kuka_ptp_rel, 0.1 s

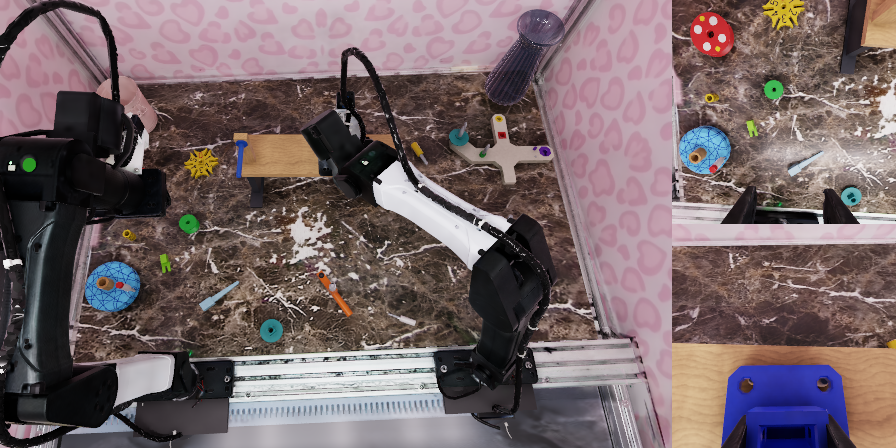R joints 41 111 93 -35 28 32, 431 -37 164, 68 -1 -73, -1 -100 0, 44. L joints -4 83 100 -89 -2 -4, 279 286 278, 28 1 -96, 1 -100 -1, 41. Camera 5 -2 879, 34 -1 -94, -4 -100 0

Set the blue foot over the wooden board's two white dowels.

R: PTP_REL {A1 0.04, A2 -0.07, A3 -0.17, A4 0.21, A5 -0.01, A6 -0.17}
R: GRIP(29.6)
L: GRIP(40.0)
